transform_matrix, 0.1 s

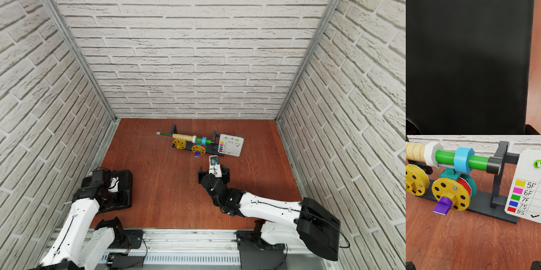R 267 -97 169, 92 13 -38, 14 -99 -1, 92. L 143 331 70, 22 5 -97, 22 -97 0, 78. Camera -112 -58 881, 63 0 -78, 1 -100 0
right matrix: 0.373 0.140 0.917 0.267 0.046 -0.990 0.133 -0.097 0.927 -0.007 -0.375 0.169; gripper: 0.092
left matrix: 0.949 0.224 0.221 0.143 0.219 -0.975 0.047 0.331 0.226 0.004 -0.974 0.070; gripper: 0.078

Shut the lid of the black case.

right matrix: 0.373 0.141 0.917 0.267 0.047 -0.990 0.134 -0.097 0.927 -0.007 -0.376 0.169; gripper: 0.093
left matrix: 0.951 0.231 0.206 0.139 0.227 -0.973 0.043 0.330 0.211 0.006 -0.978 0.066; gripper: 0.074
